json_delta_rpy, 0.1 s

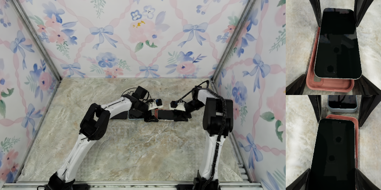R 412 -244 30, 1 65 -76, 100 4 5, 73. L 428 -130 14, -1 -75 -66, -100 1 1, 90. Camera -114 -45 872, 63 0 -78, 0 -100 0

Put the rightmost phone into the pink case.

{"right": {"position": {"x": 0.5, "y": -0.2, "z": -0.1}, "grip": 0.63}, "left": {"grip": 0.97}}
